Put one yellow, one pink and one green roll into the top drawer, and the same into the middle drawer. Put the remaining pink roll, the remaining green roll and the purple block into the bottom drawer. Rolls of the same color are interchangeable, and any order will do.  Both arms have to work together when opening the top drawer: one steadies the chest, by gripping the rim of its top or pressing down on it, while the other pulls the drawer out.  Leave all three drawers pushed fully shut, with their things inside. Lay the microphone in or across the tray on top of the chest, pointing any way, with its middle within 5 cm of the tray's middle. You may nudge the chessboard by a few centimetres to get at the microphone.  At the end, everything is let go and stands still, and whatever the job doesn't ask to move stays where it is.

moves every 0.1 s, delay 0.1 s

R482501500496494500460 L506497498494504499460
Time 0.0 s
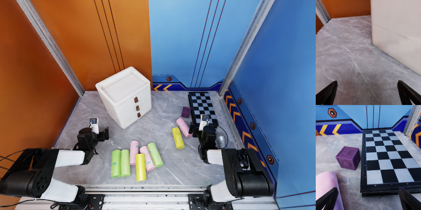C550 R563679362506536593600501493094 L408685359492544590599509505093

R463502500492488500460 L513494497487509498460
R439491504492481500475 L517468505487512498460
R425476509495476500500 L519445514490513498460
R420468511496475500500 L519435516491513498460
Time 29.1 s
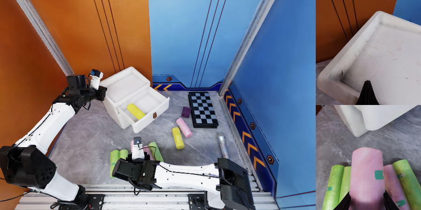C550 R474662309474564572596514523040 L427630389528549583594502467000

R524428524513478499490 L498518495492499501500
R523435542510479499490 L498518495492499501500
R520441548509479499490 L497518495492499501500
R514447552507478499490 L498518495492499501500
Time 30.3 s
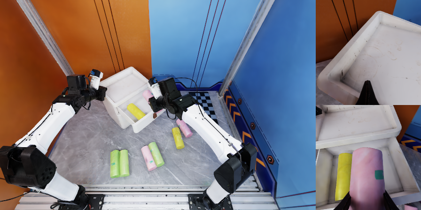C550 R491630367450564559579505561039 L427630389528549583594502467000

R486486532501486499490 L498518495492499501500
R490491521501489498490 L498518495492499501500
R493495517501491497490 L498518495492499501500
R497505512499494495490 L497518495492499501500
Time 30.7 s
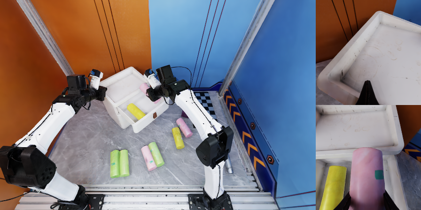C550 R487630380447566552572504569039 L427630389528549583594502467000

R500512510498496494490 L497518495492499501500
R502518505498498493490 L498518495492499501500
R504520503498500493490 L498518495492499501500
R505521501498501492490 L498518495492499501500
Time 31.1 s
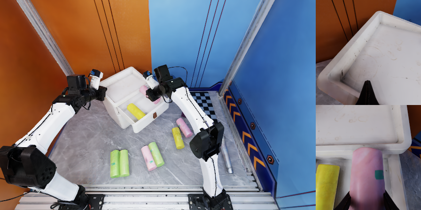C550 R487638383450573547571502571039 L427630389528549583594502467000

R504525499496500491490 L497518495492499501500
R503530498494500491490 L498518495492499501500
R502532497493499490490 L498518495492499501500
R497521497495498494490 L498518495492499501500
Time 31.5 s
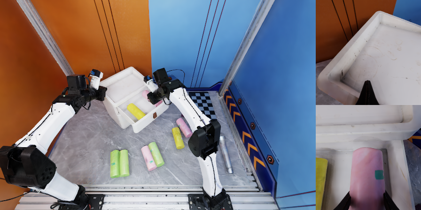C550 R490647383458580543572500569039 L427630389528549583594502467000

R491510497497497498490 L498518495492499501500
R490498497 L497518495492499501500
R492499497 L498518495492499501500
R493499496 L498518495492499501500
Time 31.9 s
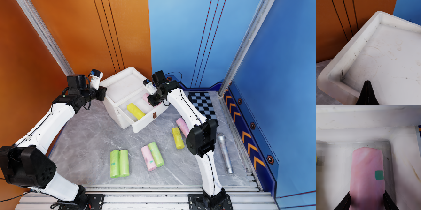C550 R490652384461583540573501569039 L427630389528549583594502467000

R493499496 L498518495492499501500
R493498496 L497518495492499501500
R493499496 L497518495492499501500
R493498497 L498518495492499501500
R494499497 L498518495492499501500
R496499498 L498518495492499501500
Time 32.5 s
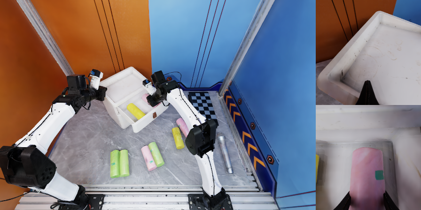C550 R488652383461583539572500570039 L427630389528549583594502467000

R499499499 L498518495492499501500
L498518495492499501500
L498518495492499501500
L497518495492499501500
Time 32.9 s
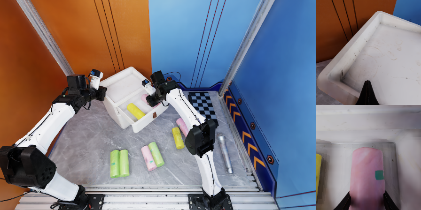C550 R488652383460583539571501571039 L427630389528549583594502467000

L497518495492499501500
L497518495492499501500
R501498501500501501516 L498518495492499501500
R500498501501501501516 L498518495492499501500
R496476504506501508515 L498518495492499501500
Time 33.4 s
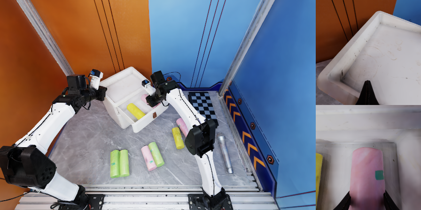C550 R488652382460583538571501571046 L427630389528549583594502467000

R492454507512501515500 L498518495492499501500
R495442502515505516500 L498518495492499501500
R500430495518509516500 L498518495492499501500
R502436477515514512500 L498518495492499501500
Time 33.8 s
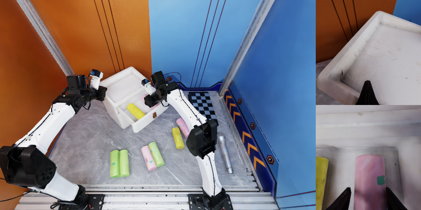C550 R486649382455579541571504570054 L427630389528549583594502467000

R501449463511518508500 L497518495492499501500
R496469443504521504500 L497518495492499501500
R494484431499522502500 L497518495492499501500
R498491426497524501500 L498518495492499501500
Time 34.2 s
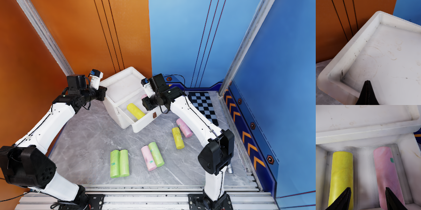C550 R484638366456574550578504562054 L427630389528549583594502467000

R503492426496526501500 L498518495492499501500
R503492429497527503500 L498518495492499501500
R502494431498528504500 L498518495492499501500
R494504437499528507500 L498518495492499501500
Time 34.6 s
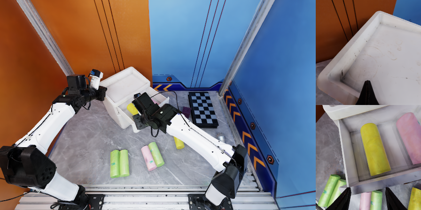C550 R478638338463578551586508550054 L427630389528549583594502467000

R487513443499528509500 L498518495492499501500
R481529456499527511500 L498518495492499501500
R476539466499526512500 L498518495492499501500
R475551479499525511500 L498518495492499501500
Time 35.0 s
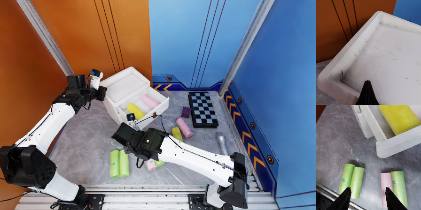C550 R470645315468579552592514535054 L427630389528549583594502467000

R472559486499523510500 L497518495492499501500
R476557490500520508500 L497518495492499501500
R478550492501518508500 L497518495492499501500
R484540491501513505500 L498518495492499501500
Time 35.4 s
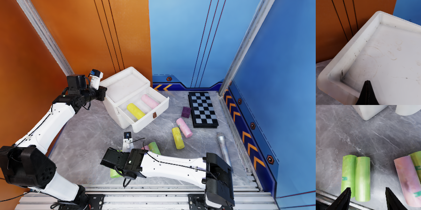C550 R462666306474582551596518519054 L427630389528549583594502467000

R489536490500509502500 L498518495492499501500
R496522496501507500500 L498518495492499501500
R500510502503506500500 L498518495492499501500
R502501505504505501500 L498518495492499501500
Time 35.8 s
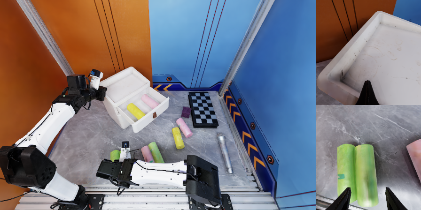C550 R458678302477584550597519513054 L427630389528549583594502467000

R502497506504504501500 L498518495492499501500
R502497506504503501500 L497518495492499501500
R503497506504503501500 L498518495492499501500
R503497506504503500500 L498518495492499501500
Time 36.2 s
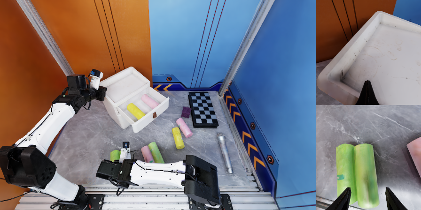C550 R457679302477583550597520511054 L427630389528549583594502467000

R503498504503502500500 L498518495492499501500
R503498503 L497518495492499501500
R502499501 L497518495492499501500
L498518495492499501500
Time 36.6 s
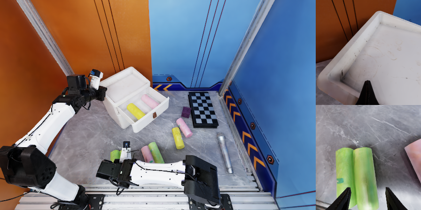C550 R458678303478582553598519510054 L427630389528549583594502467000

L498518495492499501500
L498518495492499501500
L497518495492499501500
R486509501499492503500 L498518495492499501500
R473520503499485506500 L498518495492499501500
R472532506499485505500 L498518495492499501500
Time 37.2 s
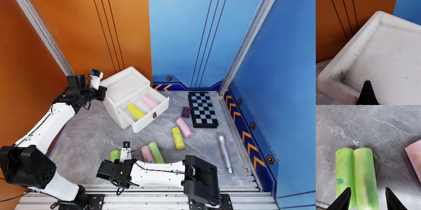C550 R457679303476581553597520512054 L427630389528549583594502467000

R474540508498488503500 L498518495492499501500
R486540511499494499500 L498518495492499501500
R496536512499499497500 L498518495492499501500
R499522508 L497518495492499501500
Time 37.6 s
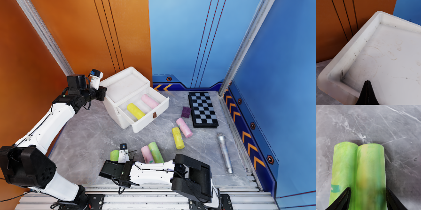C550 R452690305471581551596521521054 L427630389528549583594502467000

R499514505 L497518495492499501500
R499509504 L497518495492499501500
R499507504 L498518495492499501500
R499508504 L498518495492499501500
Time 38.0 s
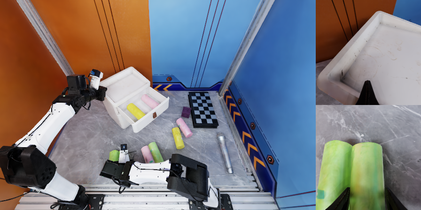C550 R452692306472581551596521520054 L427630389528549583594502467000

R500507503 L498518495492499501500
R500506501 L498518495492499501500
R499502499 L498518495492499501500
R499500498 L498518495492499501500
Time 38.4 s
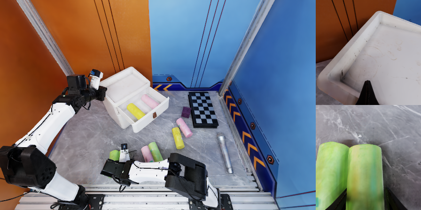C550 R452694307472582551596520520054 L427630389528549583594502467000

L497518495492499501500
L497518495492499501500
L498518495492499501500
R500500499500500500460 L498518495492499501500
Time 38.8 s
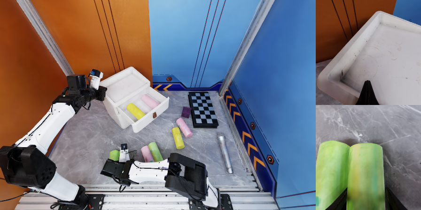C550 R452694307472582550596520521054 L427630389528549583594502467000

R500499499500500499460 L498518495492499501500
R501499500500500499460 L498518495492499501500
R500499500500500499461 L498518495492499501500
R510486496501500496461 L498518495492499501500
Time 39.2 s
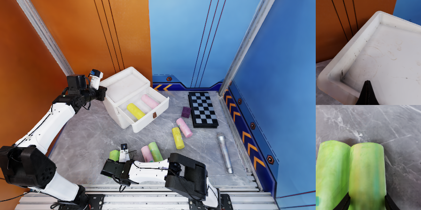C550 R452694307472582550596520521040 L427630389528549583594502467000

R521472492501500493461 L497518495492499501500
R525446491502496491490 L497518495492499501500
R525420494504493492490 L498518495492499501500
R514400501506488497490 L498518495492499501500
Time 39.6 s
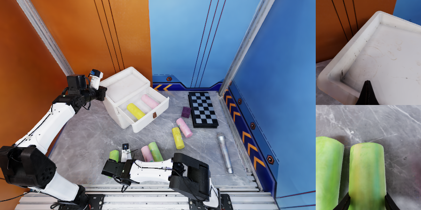C550 R458690305479585549597512522040 L427630389528549583594502467000

R509394506506484499490 L498518495492499501500
R510401511506482498490 L497518495492499501500
R513410515506481496490 L498518495492499501500
R515417528507480497490 L498518495492499501500
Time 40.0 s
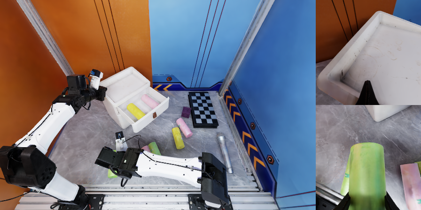C550 R457659308470581550593512536040 L427630389528549583594502467000

R515419538509478500490 L498518495492499501500
R517428553511478502490 L498518495492499501500
R518436562512478504490 L498518495492499501500
R519449567513478505490 L498518495492499501500
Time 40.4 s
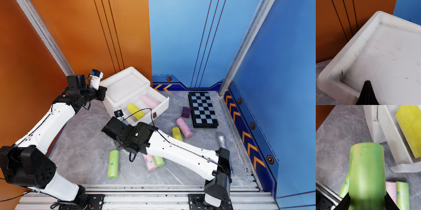C550 R462639324463578550586508551040 L427630389528549583594502467000

R518458569513478505490 L497518495492499501500
R515466569512479505490 L497518495492499501500
R512470568511480505490 L497518495492499501500
R508476560509483504490 L498518495492499501500
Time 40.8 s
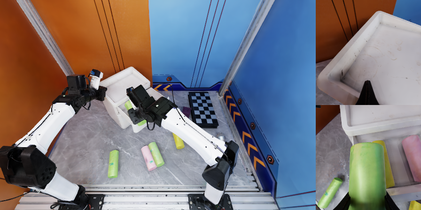C550 R473631349456574551579504561040 L427630389528549583594502467000

R507481551507484504490 L498518495492499501500
R504485538505487503490 L498518495492499501500
R504489531504488502490 L498518495492499501500
R502501520501492500490 L498518495492499501500
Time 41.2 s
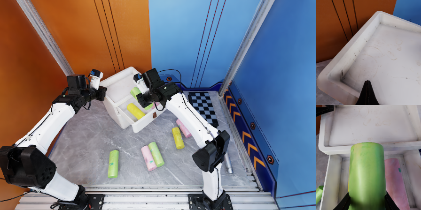C550 R478629368451571550573502568040 L427630389528549583594502467000

R501511514499494498490 L498518495492499501500
R500520506497497496490 L497518495492499501500
R499522503497498495490 L497518495492499501500
R500522502497500495490 L498518495492499501500
